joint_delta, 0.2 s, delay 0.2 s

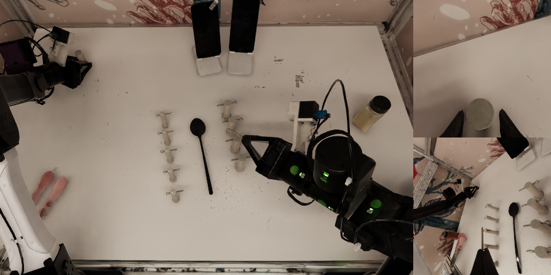R joints 44 65 25 22 -2 57, 255 -46 188, 65 69 -31, 21 -56 -80, 3. L joints 19 139 89 11 38 26, 583 398 27, 77 -37 -51, -44 -90 -1, 40. Camera 9 30 700, 44 1 -90, 1 -100 -1

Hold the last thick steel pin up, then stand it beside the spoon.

R500500500500500500497 L500500501495500500460
